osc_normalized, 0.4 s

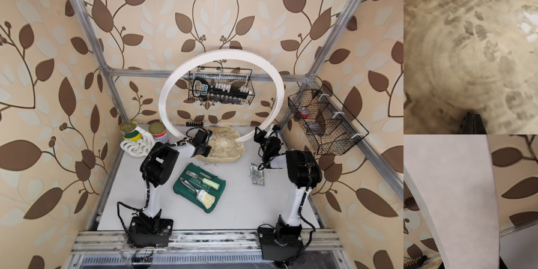R 548 -248 170, 99 15 0, 13 -85 -51, 35. L 438 72 75, 57 -32 -76, -48 -88 0, 0. Camera -176 90 909, 66 1 -75, 7 -100 4

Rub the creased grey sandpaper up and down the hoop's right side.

[-0.097, 0.021, -0.004, 0.002, 0.000, -0.040, 0.36, 0.000, 0.000, 0.000, 0.000, 0.000, 0.000, 1.00]
